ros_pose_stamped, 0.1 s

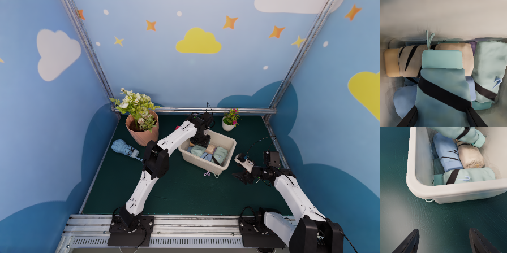R 230 -213 124, 41 64 -65, 84 -54 -1, 60. L 388 -37 122, 16 -21 -97, -42 -90 12, 50. Camera -140 40 882, 66 -1 -75, 1 -100 1
right_pose: {position: {x: 0.2297, y: -0.2127, z: 0.1243}, orientation: {x: -0.799, y: -0.432, z: -0.366, w: 0.204}}
right_gripper: {position: 0.0600}
left_pose: {position: {x: 0.3880, y: -0.0368, z: 0.1223}, orientation: {x: 0.969, y: -0.210, z: 0.101, w: 0.085}}
left_gripper: {position: 0.0496}

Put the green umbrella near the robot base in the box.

right_pose: {position: {x: 0.2297, y: -0.2127, z: 0.1243}, orientation: {x: -0.799, y: -0.432, z: -0.366, w: 0.205}}
left_pose: {position: {x: 0.4052, y: -0.0405, z: 0.0825}, orientation: {x: 0.968, y: -0.209, z: 0.119, w: 0.066}}
left_gripper: {position: 0.0088}
